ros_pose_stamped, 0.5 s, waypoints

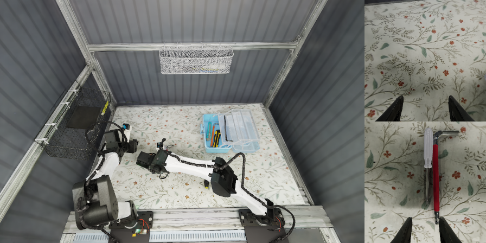R 244 164 67, 45 3 -89, 10 -99 2, 32. L 367 346 111, 71 -12 -69, -15 -99 2, 56. Camera -122 54 884, 63 0 -77, -2 -100 -2
right_pose: {position: {x: 0.2436, y: 0.1641, z: 0.0668}, orientation: {x: -0.972, y: -0.053, z: -0.230, w: 0.004}}
right_gripper: {position: 0.0318}
left_pose: {position: {x: 0.3672, y: 0.3462, z: 0.1105}, orientation: {x: 0.917, y: -0.066, z: 0.392, w: 0.037}}
left_gripper: {position: 0.0562}

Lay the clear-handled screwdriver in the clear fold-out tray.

right_pose: {position: {x: 0.2470, y: 0.1688, z: 0.0725}, orientation: {x: -0.968, y: -0.039, z: -0.249, w: 0.011}}
right_gripper: {position: 0.0317}
left_pose: {position: {x: 0.3672, y: 0.3462, z: 0.1105}, orientation: {x: 0.917, y: -0.067, z: 0.392, w: 0.038}}
left_gripper: {position: 0.0567}
